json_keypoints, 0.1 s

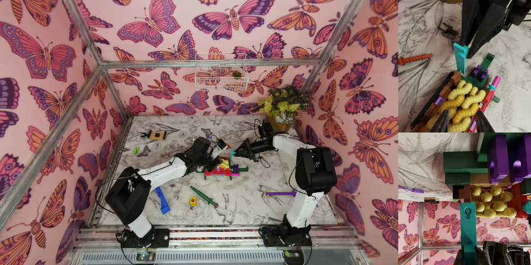R 359 -121 116, 3 85 -52, -100 4 0, 9. L 313 -27 141, 38 -67 -63, -86 -50 1, 32. Camera -120 61 885, 63 1 -78, -1 -100 -2
{"right": {"points": [355.7, -223.4, 179.3, 374.0, -121.9, 116.4, 344.9, -120.8, 116.3]}, "left": {"points": [267.0, 53.4, 216.4, 290.6, -40.4, 140.9, 335.4, -14.2, 140.2]}}

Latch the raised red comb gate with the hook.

{"right": {"points": [358.1, -216.8, 180.9, 372.0, -115.5, 117.4, 352.0, -114.8, 117.2]}, "left": {"points": [266.9, 53.6, 216.2, 290.9, -40.0, 140.6, 335.2, -14.1, 140.0]}}
